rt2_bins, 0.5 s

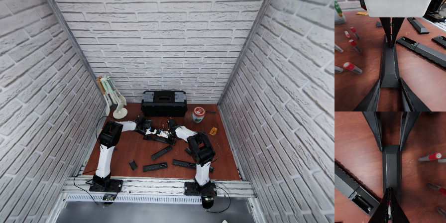R 325 -80 31, 10 39 -91, 97 -25 0, 3. L 354 18 13, -21 -84 -51, -97 24 0, 40. Camera -112 -102 932, 63 2 -77, 3 -100 -1

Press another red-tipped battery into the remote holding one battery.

0 120 111 118 118 136 126 247 128 128 128 128 128 128 174
